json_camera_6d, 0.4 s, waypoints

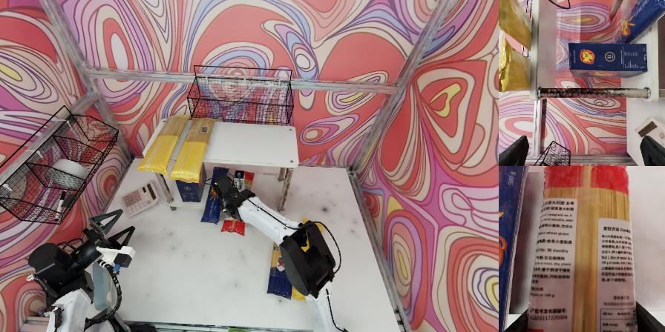R -39 138 886, 6 6 100, 99 10 -6, 73. L -380 171 690, 55 -60 58, -2 69 73, 93. Camera 861, 2 -68 -74
{"right": {"position": [-0.039, 0.138, 0.886], "rotation": [0.101, -0.993, 0.054, 0.993, 0.098, -0.061], "gripper": 0.073}, "left": {"position": [-0.380, 0.171, 0.690], "rotation": [0.836, 0.407, -0.367, -0.016, 0.687, 0.726], "gripper": 0.093}}

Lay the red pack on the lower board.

{"right": {"position": [-0.048, 0.093, 0.897], "rotation": [0.143, -0.989, -0.044, 0.989, 0.144, -0.018], "gripper": 0.033}, "left": {"position": [-0.380, 0.171, 0.690], "rotation": [0.836, 0.407, -0.367, -0.016, 0.688, 0.726], "gripper": 0.094}}
